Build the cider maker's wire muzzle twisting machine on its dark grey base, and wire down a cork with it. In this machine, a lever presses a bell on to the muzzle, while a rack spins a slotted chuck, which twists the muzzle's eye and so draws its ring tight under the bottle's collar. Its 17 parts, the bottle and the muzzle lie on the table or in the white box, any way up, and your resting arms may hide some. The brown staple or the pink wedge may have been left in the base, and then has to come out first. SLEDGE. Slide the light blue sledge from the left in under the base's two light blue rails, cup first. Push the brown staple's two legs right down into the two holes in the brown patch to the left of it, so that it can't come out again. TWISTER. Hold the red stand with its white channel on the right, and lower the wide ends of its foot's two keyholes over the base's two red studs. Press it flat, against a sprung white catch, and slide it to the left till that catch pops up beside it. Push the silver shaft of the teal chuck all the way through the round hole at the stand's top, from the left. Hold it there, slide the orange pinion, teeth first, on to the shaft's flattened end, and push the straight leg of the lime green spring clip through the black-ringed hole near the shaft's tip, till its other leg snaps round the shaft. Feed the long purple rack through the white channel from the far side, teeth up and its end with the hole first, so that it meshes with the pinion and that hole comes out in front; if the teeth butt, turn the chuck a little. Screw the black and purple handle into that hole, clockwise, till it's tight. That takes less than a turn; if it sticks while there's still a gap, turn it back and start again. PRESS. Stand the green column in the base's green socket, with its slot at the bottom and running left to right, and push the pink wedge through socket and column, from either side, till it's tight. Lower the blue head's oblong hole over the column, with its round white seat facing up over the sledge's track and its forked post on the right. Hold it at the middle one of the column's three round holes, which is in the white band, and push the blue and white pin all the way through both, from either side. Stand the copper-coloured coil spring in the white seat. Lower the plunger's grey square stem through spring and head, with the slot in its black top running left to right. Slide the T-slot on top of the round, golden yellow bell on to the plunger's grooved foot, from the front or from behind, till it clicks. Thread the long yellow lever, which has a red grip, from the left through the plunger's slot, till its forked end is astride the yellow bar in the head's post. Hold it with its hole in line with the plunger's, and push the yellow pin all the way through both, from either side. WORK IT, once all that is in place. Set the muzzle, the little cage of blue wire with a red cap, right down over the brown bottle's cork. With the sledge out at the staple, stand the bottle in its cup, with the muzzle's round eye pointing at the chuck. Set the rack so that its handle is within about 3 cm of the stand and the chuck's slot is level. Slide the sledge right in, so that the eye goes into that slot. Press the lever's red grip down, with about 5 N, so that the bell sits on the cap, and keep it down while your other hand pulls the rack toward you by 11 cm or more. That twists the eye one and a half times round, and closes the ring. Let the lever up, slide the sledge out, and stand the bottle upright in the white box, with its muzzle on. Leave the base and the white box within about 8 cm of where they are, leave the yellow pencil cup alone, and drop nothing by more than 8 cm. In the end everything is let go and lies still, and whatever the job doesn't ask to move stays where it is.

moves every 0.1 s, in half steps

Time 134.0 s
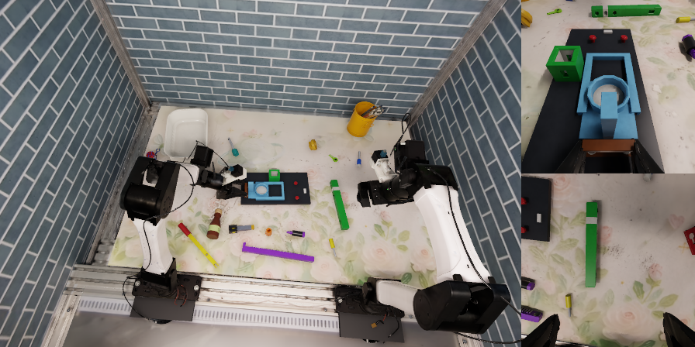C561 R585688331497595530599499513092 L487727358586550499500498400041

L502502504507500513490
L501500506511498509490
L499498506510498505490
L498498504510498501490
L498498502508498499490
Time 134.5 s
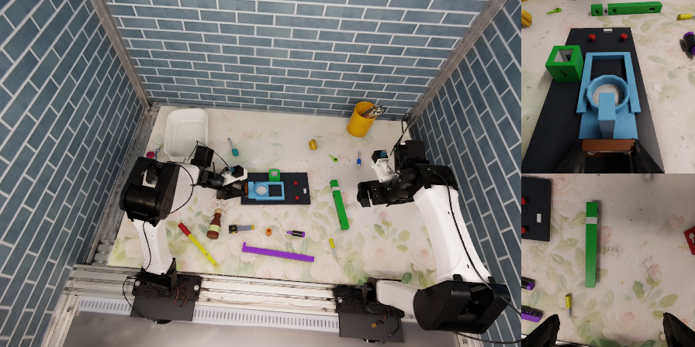C561 R585688331497595530599499513092 L487727358586551500501500400041

L496500502504498496490
L496502500497500494490
L494504501494498499490
L496508500490500501490
L500506500490500505490
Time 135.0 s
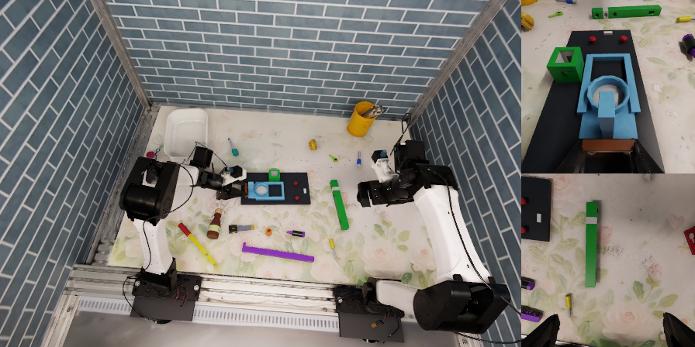C561 R585688331497595530599499513092 L487727358587549500501499400041

L502506502491500509490
L502506502499500508490
L500506502503500508490
L498512500503498510490
L496518496501498510490
L494520495499498512490
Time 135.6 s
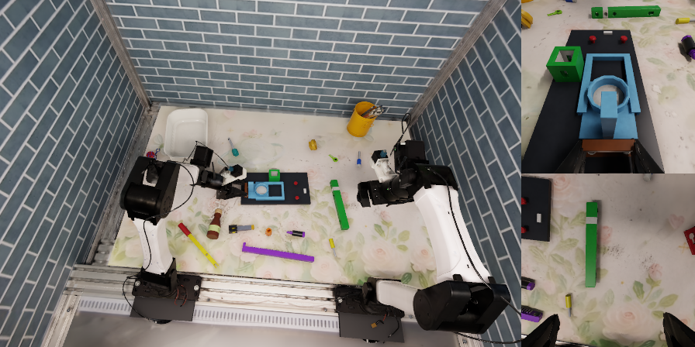C561 R585688331497595530599499513092 L487727358587549499500498400041

L494520497499498512490
L494520497499498512490
L494520497499496512490
L494520497497496512490
L496520496497496512490
L494520497497498512490
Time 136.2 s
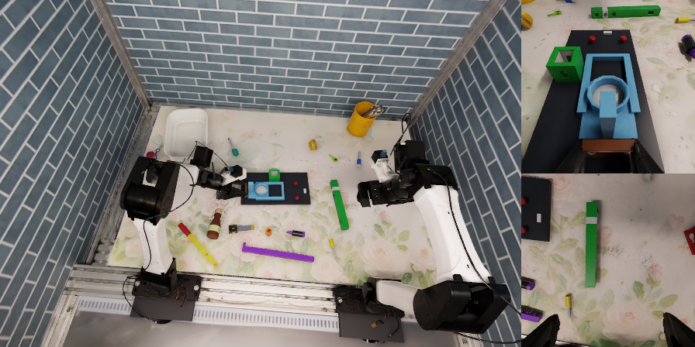C561 R585688331497595530599499513092 L487727358587549499500499400041

L494520497497498512490
L496520496497496512490
L494520497497496512490
L494520497497496512490
L494520497497496512490
L494520497497496512490
L496520496497496512490
L496514498499496512490
L498510500503496512490
L498504502505496512490
L500498504507496511490
L502496504509498509490
L502492502510500505490
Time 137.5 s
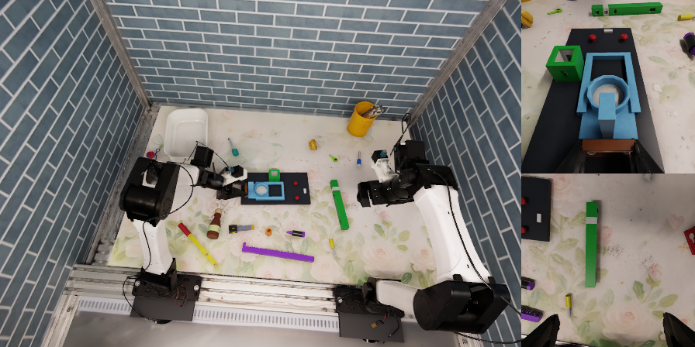C561 R585688331497595530599499513092 L487727358586551501501500400041

L500494502508498501490
L496498500506498499490
L496500500498498498490
L494502501492498499490
L496504500490500503490
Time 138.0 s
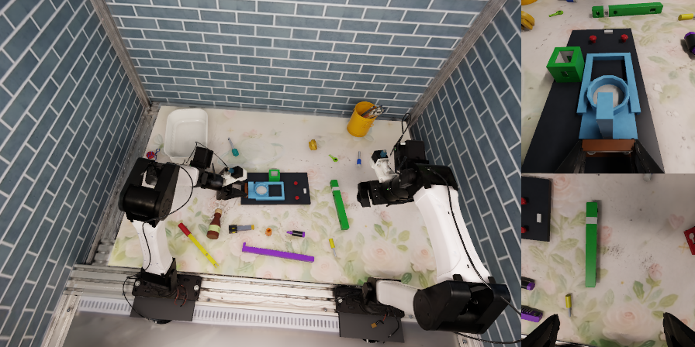C561 R585688331497595530599499513092 L487726358587550501501501400041

L500506498491500507490
L502506500493500509490
L498504504497500510490
L500502504501500512490
L501502506507500513490
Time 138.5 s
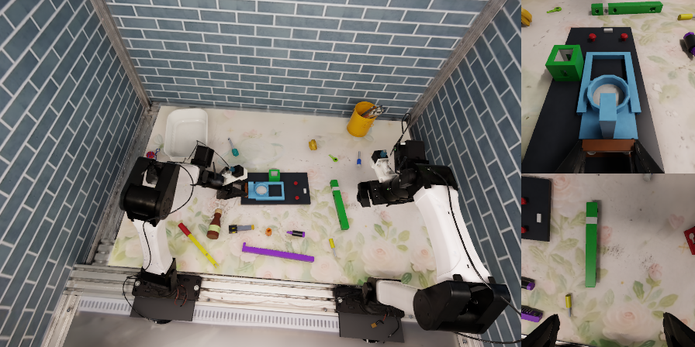C561 R585688331497595530599499513092 L487727358586551500501499400041

L501500506509498507490
L499498506510498503490
L498498504510498501490
L498498502510498499490
L496502502504498498490
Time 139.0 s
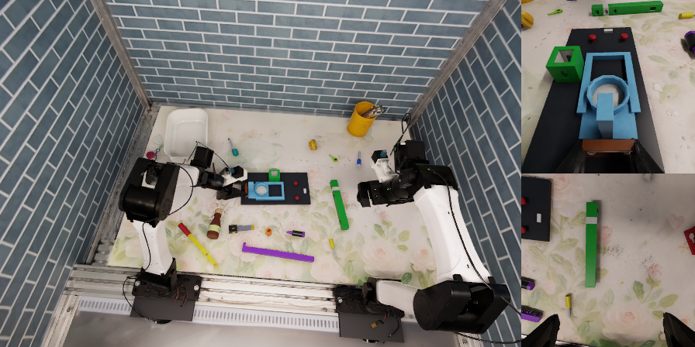C561 R585688331497595530599499513092 L487726358586551502501501400041

L494504501496498496490
L494506503492498501490
L494508501490498503490
L500508500490500505490
L502506502493500509490
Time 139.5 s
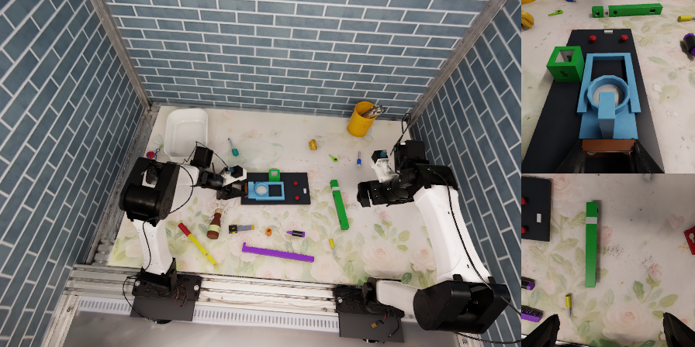C561 R585688331497595530599499513092 L487727358587550501501499400041

L502506502497500508490
L498506502503498508490
L496512500501498508490
L492516499499498510490
L490522499497496510490
L490520499497496510490
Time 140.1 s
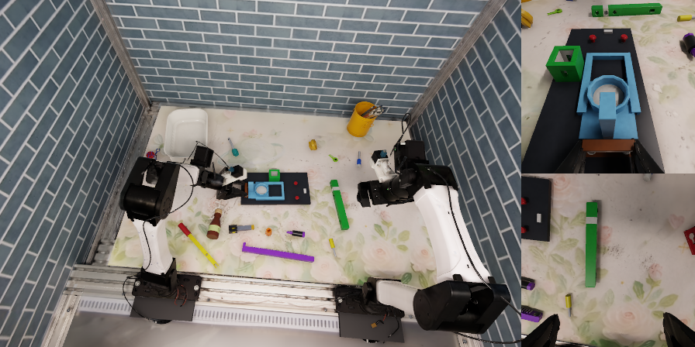C561 R585688331497595530599499513092 L487727358586550500501499400041

L490520499497496510490
L490520499497496510490
L490520499497496510490
L490520499497496510490
L490520499497496510490
L490520499497496510490
L490520499497496510490
L490520499497496510490
L490520499497496510490
L490520497497496510490
L490520499497496510490
L490520499497496510490
L492512501501496506490
L496504502502498504490
L498500504506498501490
L499494508508498501490
L498494504510498501490
L498494502512500501490
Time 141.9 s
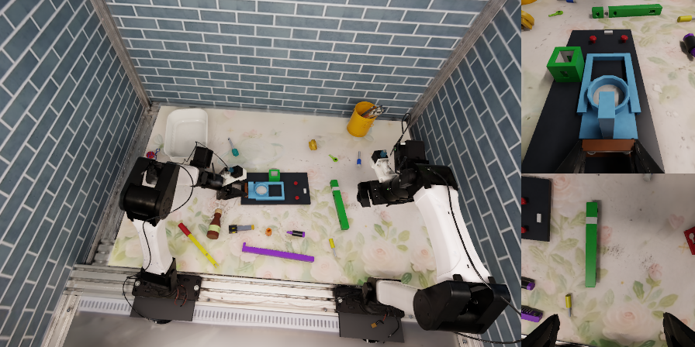C561 R585688331497595530599499513092 L487727358587549501501500400041

L498496502506500497490
L498498500500500496490
L496502500494498499490
L496506500492498501490
L500506500490500505490
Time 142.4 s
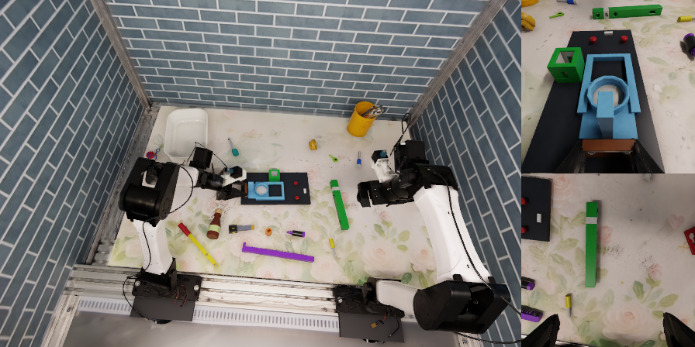C561 R585688331497595530599499513092 L487727358587549501501501400041

L502508502491500509490
L502504502497500510490
L502502504505500514490
L502502504509500509490
L504500504511500507490
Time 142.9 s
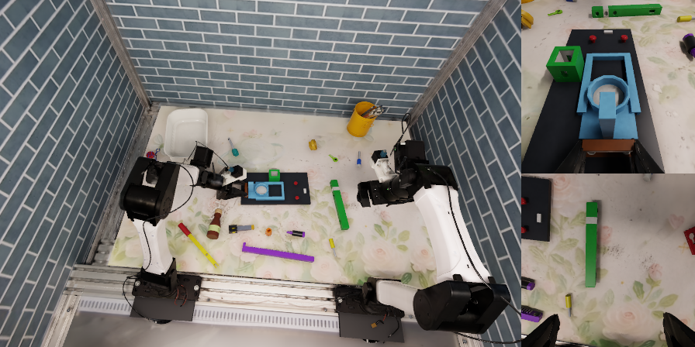C561 R585688331497595530599499513092 L487727358587550500501499400041

L502500504510500503490
L500498504512498501490
L498500502506498497490
L498502502502500496490
L496504502496500498490
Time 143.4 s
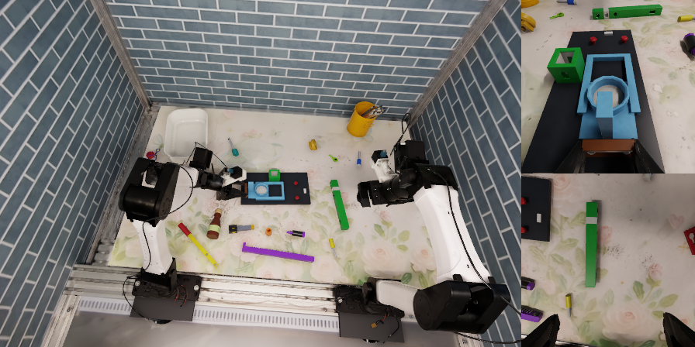C561 R585688331497595530599499513092 L487726358587549502501501400041

L496508500492500501490
L500508502492500505490
L502508502493500509490
L502508502499500508490
L500506502503500508490
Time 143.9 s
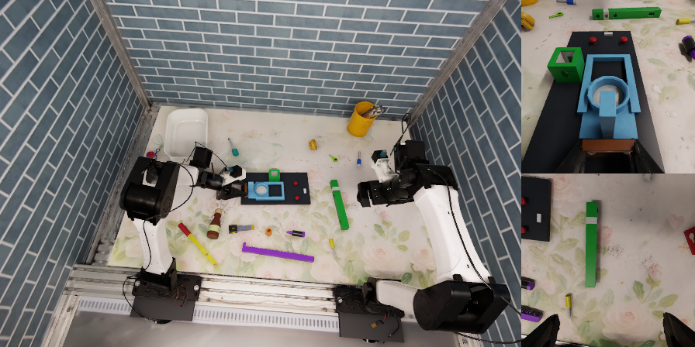C561 R585688331497595530599499513092 L487727358588548500501499400041

L500512500501498510490
L498518496499498512490
L495522494497498512490
L495522494497498512490
L495520494499498512490
L495520494497498512490
L495520494497498512490
L495522494497498512490
L495522494497498512490
L495520494497498512490
L495520494497498512490
L495520494497498512490
L495520494497498512490
L495522494497498512490
L495520494497498512490
L495520494499498512490
L498516496499498512490
L498510498501498514490
L500504502503498514490
L502498504505498512490
L502496504507500509490
L502492504509500507490
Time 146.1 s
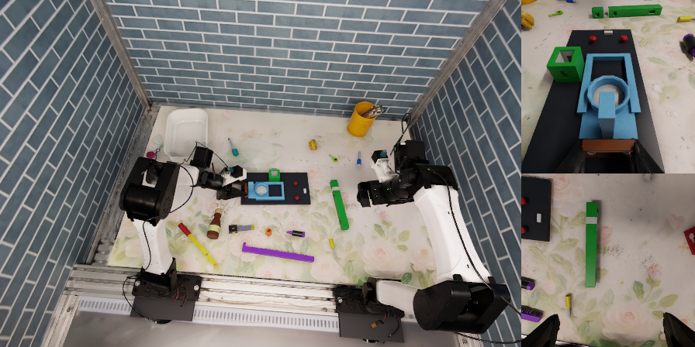C561 R585688331497595530599499513092 L487727358587550501501500400041

L500494504508500503490
L498496502508498501490
L496498502502498500490
L494500501496498498490
L496504500492500503490
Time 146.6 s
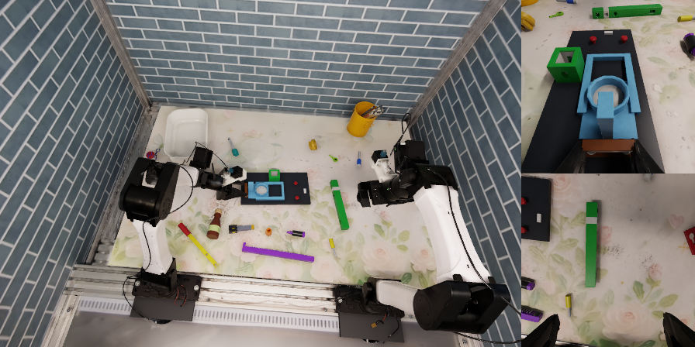C561 R585688331497595530599499513092 L487726358587549501501501400041

L500506498491500507490
L502506500491500509490
L498504504495500510490
L501504506501500512490
L503502506507498513490
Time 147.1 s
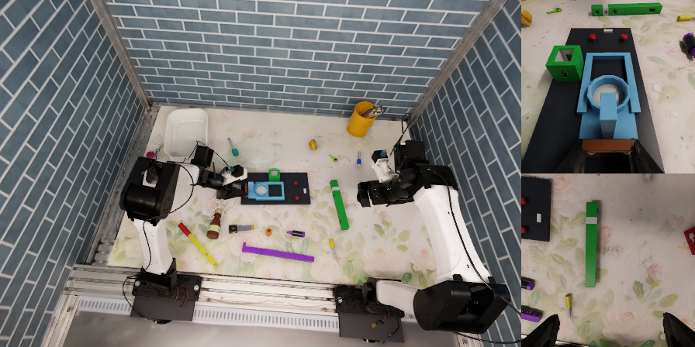C561 R585688331497595530599499513092 L487727358586551500501498400041

L501500506511498509490
L499498508512498505490
L499498506512498501490
L498498504510498499490
L496500502504498496490
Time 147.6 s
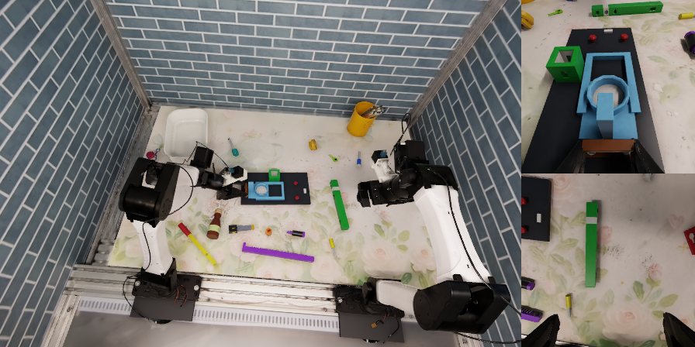C561 R585688331497595530599499513092 L487726358586551502501501400041

L496502502498498496490
L494506503494498499490
L496508500490500501490
L500508502490500505490
L502508502493500509490
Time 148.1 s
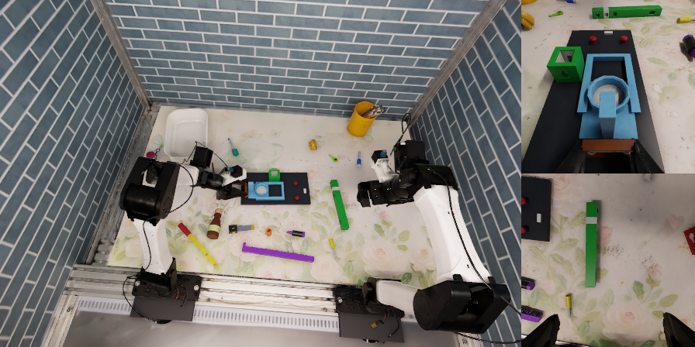C561 R585688331497595530599499513092 L487727358587549500501499400041

L500506502499500508490
L500506502503500510490
L496512502503498510490
L494516501499496510490
L490520499499496510490
L490520499499496510490
L492520499499496510490
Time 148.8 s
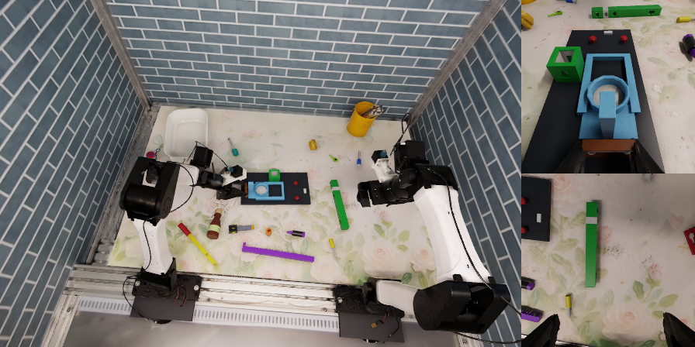C561 R585688331497595530599499513092 L487727358587549500501499400041

L492520499497496510490
L490520499497496512490
L490520499497496512490
L490520499497496512490
L492520499497496512490
L490520499497496512490
L490520499497496512490
L490520499497496512490
L490520499497496512490
L490520499497496512490
L490520499497496512490
R523504516502518500494 L496508500498498504490
R549510530504534500494 L500496502500500498490
R570516544502548500491 L500496502500500498514
R585520551502556500494 L500496502500500498506
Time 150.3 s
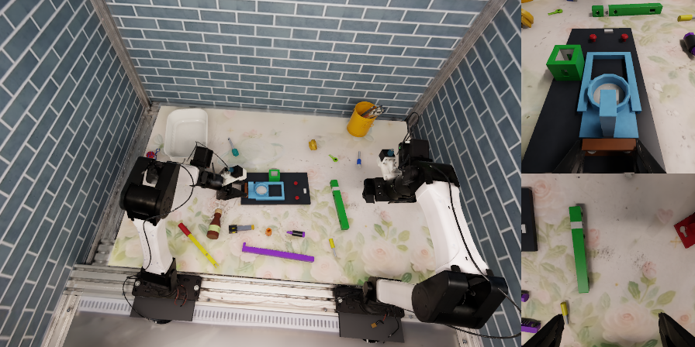C561 R591690334501596528600500498082 L487728358586551500501499400047

R562510541504542500500 L500496502
R562504543508542499494 L504480504503502494510
R566502546508546499494 L504478502501502494513
R558502541508538499500 L504478502501502494508
R564508543506542499494 L504480500501502494500
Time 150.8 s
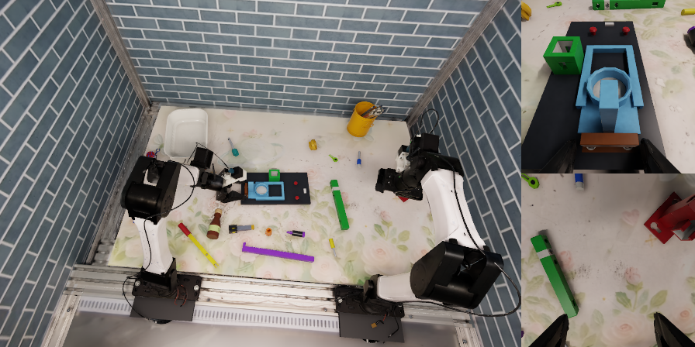C561 R602694339507596527597500475076 L486729358586552501502499400060

R568510540504546500494 L504482496499502494500
R582512547504554500491 L493476493499504494500
R589516551504558498494 L481472488497506494500
R586516547502556498491 L467462489498504496500
R584514547502556498494 L454454498
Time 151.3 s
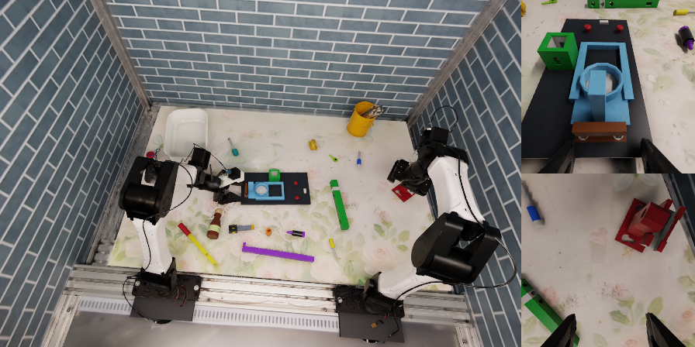C561 R616698347515597521584499445061 L483729356585552498501495400060

R584514545502554498491 L444440503500490498500
R584516541502554498494 L442430505502482500500
R577516535502550498492 L443420495500468504500
R573516532500546498495 L442422481497458508500
R563514527500540498494 L441430471491452513500
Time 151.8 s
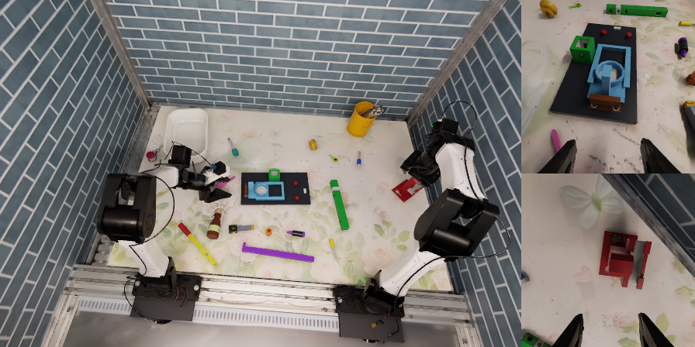C561 R629702355521596517564500424049 L471716354583555512517495402060

R556512523498536498500 L440434475489450515500
R539510511498526498500 L455456486489462511500
R524506500498518498500 L452460482489462511500
R513504493496510500500 L448460476487460511500
R511502493496508500500 L456468478491466509500
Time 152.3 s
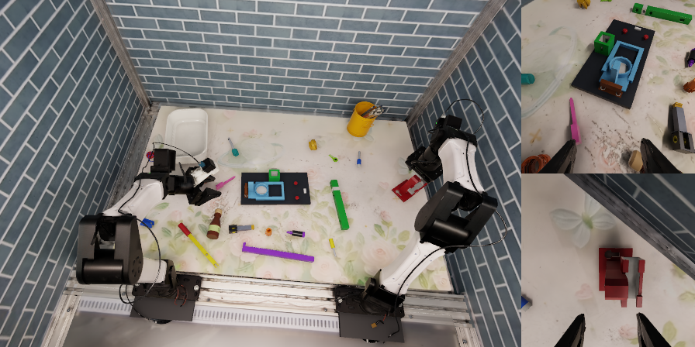C561 R634703358523596515556500417046 L462706350573562529541495409060

R511502493496506498500 L456454482495466508500
R512504495498506498500 L458458482495466508500
R510506495 L460466483495470508500
R506506497 L463464485497472508500
R502504498 L467470489497474506500
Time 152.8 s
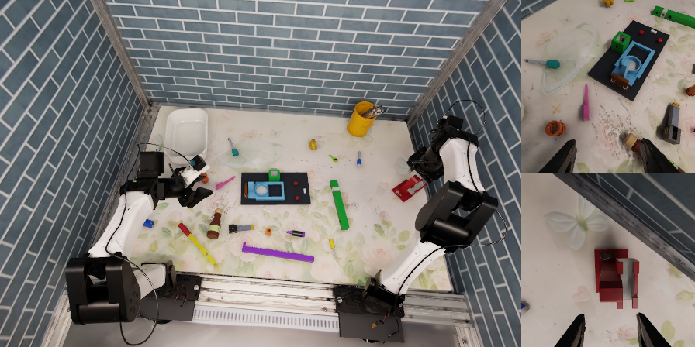C561 R635703357524596513553499415046 L455698346564566540556496417060

L469470493499476506500
L474466498503480506500
L478466502504484504500
L480466506506486503500
L481462508508488503500
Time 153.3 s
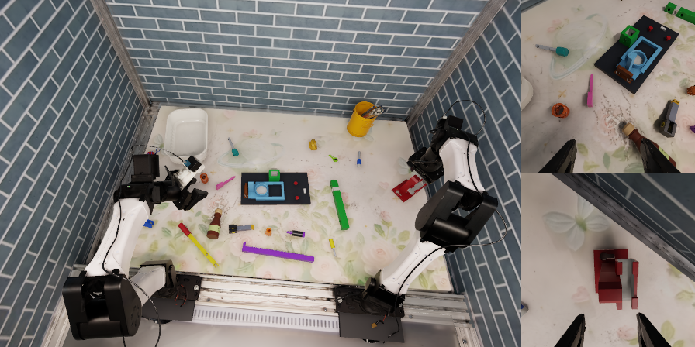C561 R635703357524596513553498415046 L452696343558569544564495423060

L483460510508488503500
L483458510510488503500
L483460510510488503500
L487466511510490503500
L489470513510494501500
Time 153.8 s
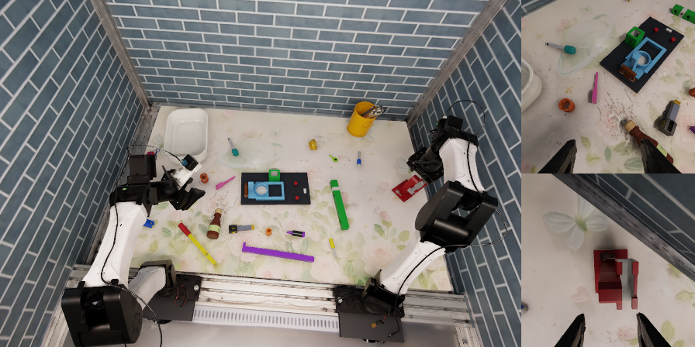C561 R635703357524596513553498415046 L450693342555569547567496426060

L491472513508496501500
L493474513510496501500
L495472514510496501500
L495474514510498501500
L495476514510498501500
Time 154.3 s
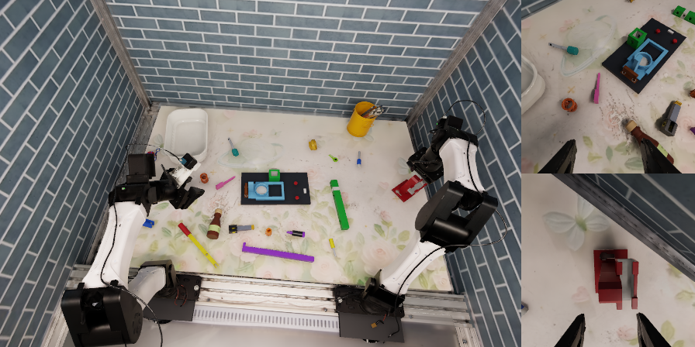C561 R635703357524596513553498415046 L449692343554569548568497427060

L497482510508498501500
L499492506
L498494504
L498496504
L500498504
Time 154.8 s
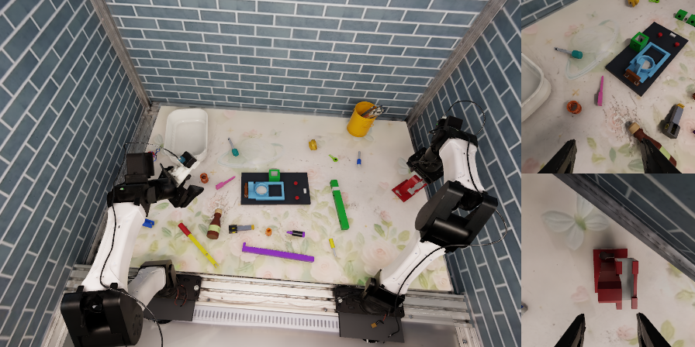C561 R635704357524596513553498415046 L449690344553568550569499428060

hold
hold
hold
hold
hold
R507514509502498500500
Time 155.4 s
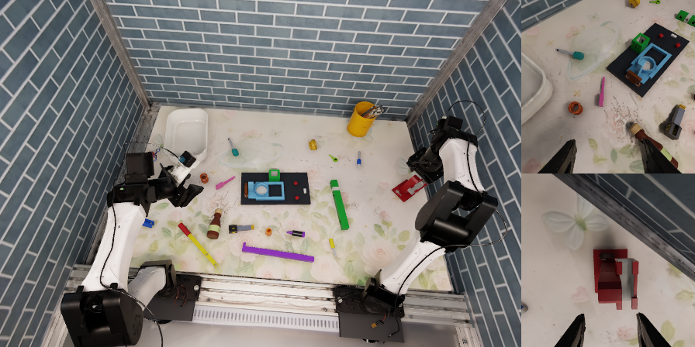C561 R635704357524596513553498415046 L449690344553568551569500428060

R511526515504498500500
R512532517506498499500
R511538513
R511538511
R513534509500498502500
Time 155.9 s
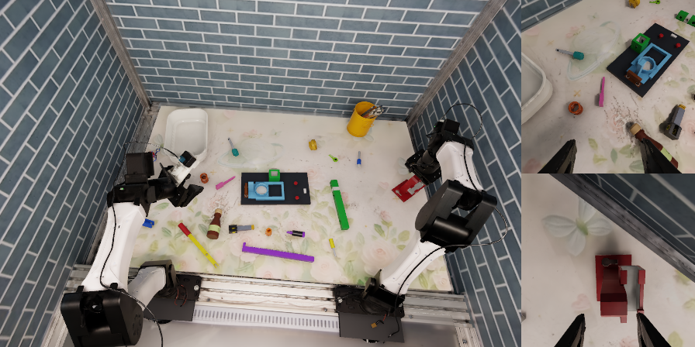C561 R636707359525595516553500415046 L449690344553568551569500428060

R511532507
R508536505496498504500
R504542502495498506500
R504544498493500507500
R504542496493500507500
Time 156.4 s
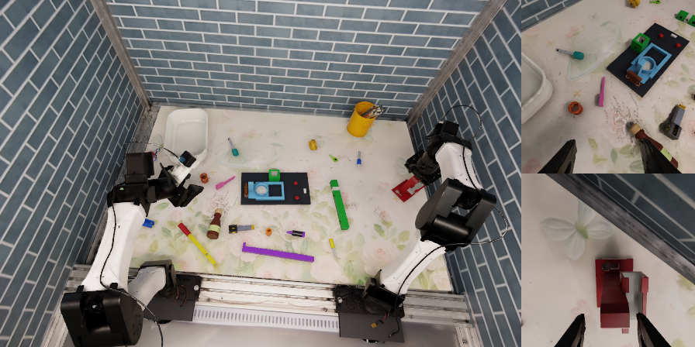C561 R637710359525595516553500415046 L449690344553568551569500428060

R504536498495498506500
R504532498495498506500
R502528500496498504485
R502526500496498504485
R502526500496498504492
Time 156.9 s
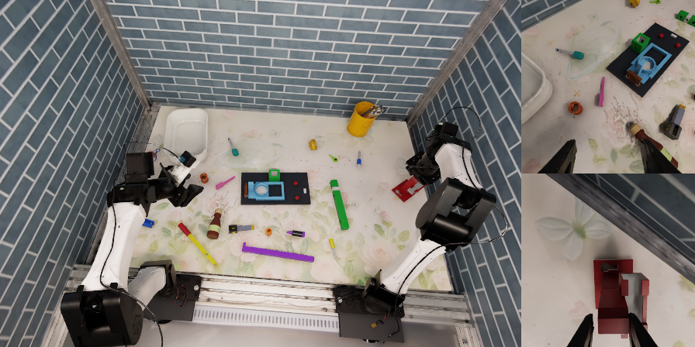C561 R637711359525596515553500415032 L449690344553568551569500428060

R502524500496498504500
R500520500496500504500
R500514498
R500504500498500502484
R500498500500500500484
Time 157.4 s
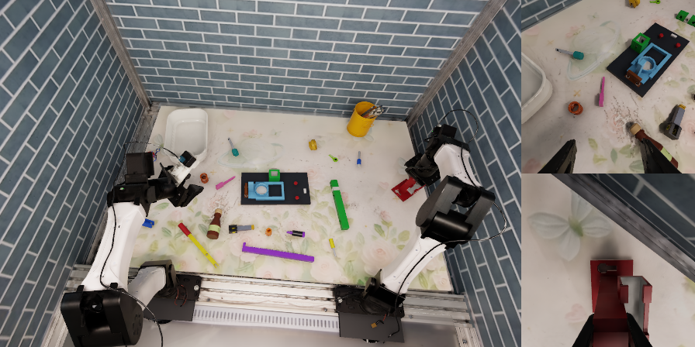C561 R637714359523596514553499415026 L449690344553568551569500428060

R500498500500500500491
R500498500500500500491
R500498500500500500491
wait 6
R492470495498498500490
R483440491496498502490
R457430492498492500490
R436428500502486498490
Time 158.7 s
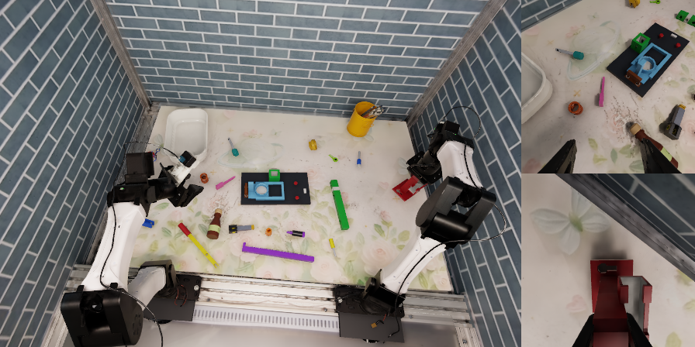C561 R636710358521597511554498416026 L449690344553568551569500428060

R433442496504486496490
R419444493506484495490
R419448487506484495490
R412452484506484495490
R435460490506488495490
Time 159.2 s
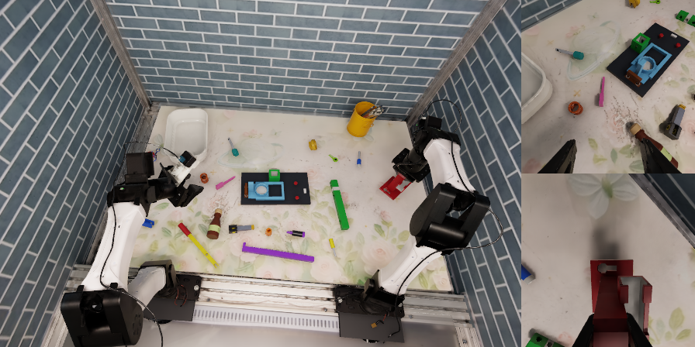C561 R620704357519597513565498424026 L449690344553568551569500428060

R435462490506488495490
R431462488506488495490
R418460483506486495490
R433460486508490495490
R433462490508488495490
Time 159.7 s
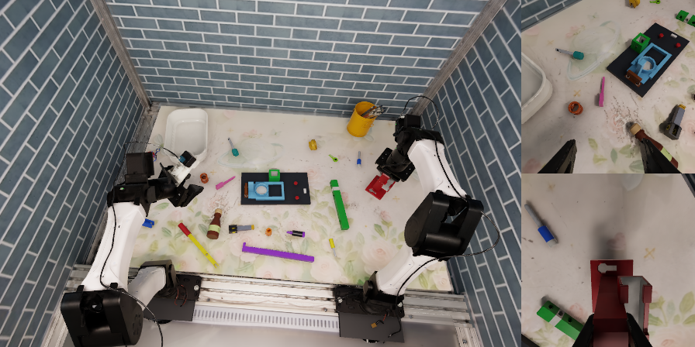C561 R605701356517597516574498433026 L449690344553568551569500428060

R431466490508488495490
R421470489506484495490
R437472489506488495490
R435472492508486495490
R433474492508484495490
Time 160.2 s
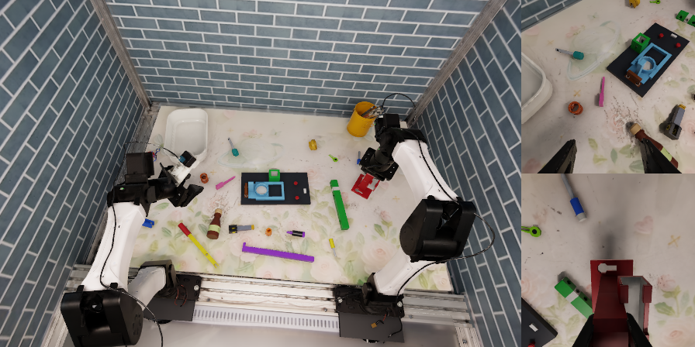C561 R593700356515597518581498441026 L449690344553568551569500428060

R421476491510480495490
R435476494510484497490
R437478495510484497490
R434480502510482497490
R422482503512476499490
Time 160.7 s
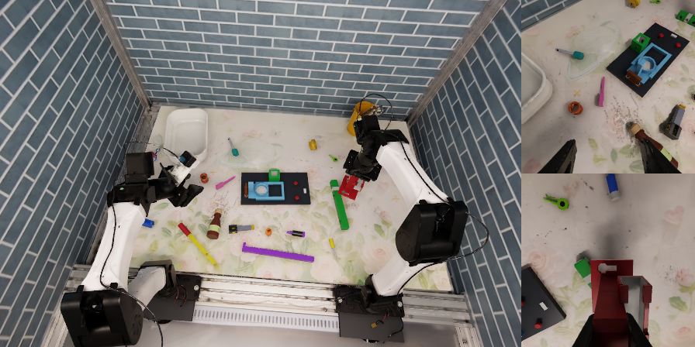C561 R578699355512597520589498455026 L449690344553568551569500428060

R432482504512480499490
R430486506510478499490
R428490506510476499490
R414492507510472499490
R429492510510476499490
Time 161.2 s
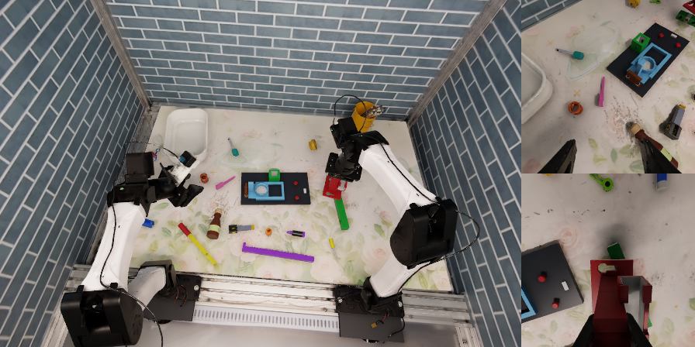C561 R563700355509597523596498471026 L449690344553568551569500428060

R427496512508476499490
R425496517508474499490
R417494517510472501490
R409492518510470501490
R413490518510472503490
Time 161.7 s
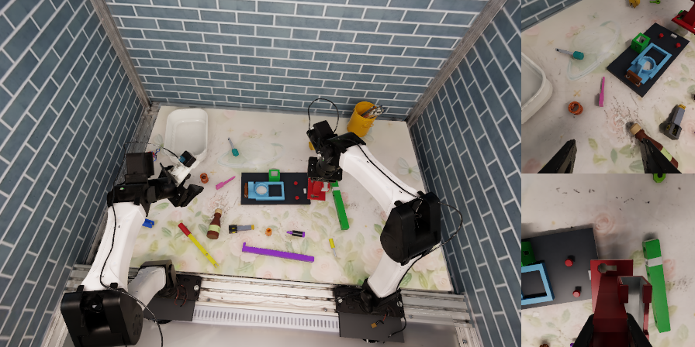C561 R549702355505597523599497488026 L449690344553568551569500428060

R425488519510476503490
R449486516510484503490
R459492514510488503490
R463496513510490503490
R461500513508490503490
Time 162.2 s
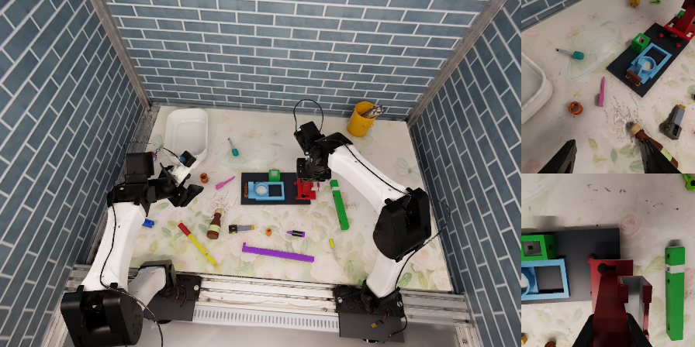C561 R541704356503597524600498497026 L449690344553568551569500428060

R461500513508490503490
R471496513508492503490
R479494514510496503490
R483496512510498503490
R485502509508498503490
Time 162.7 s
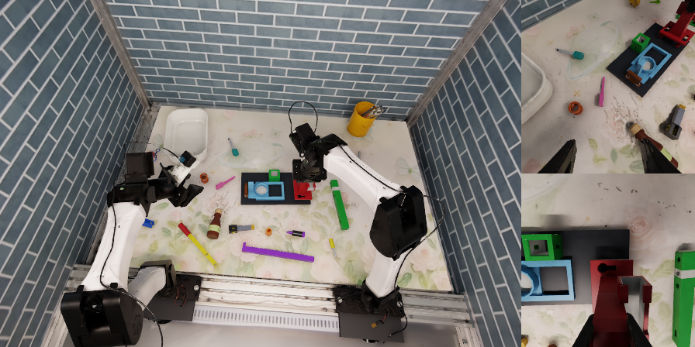C561 R538705357502597525600498500026 L449690344553568551569500428060

R488508505506498501490
R490510503
R490508501
R490504503
R490502503
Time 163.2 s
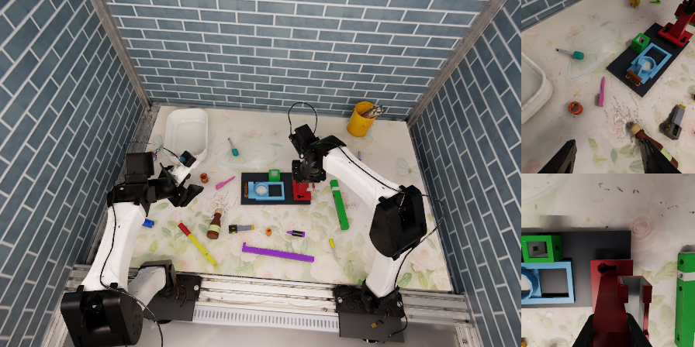C561 R538707357501597525600499500026 L449690344553568551569500428060

R490500503
R490500503
R490500501
R492500501
R496498500
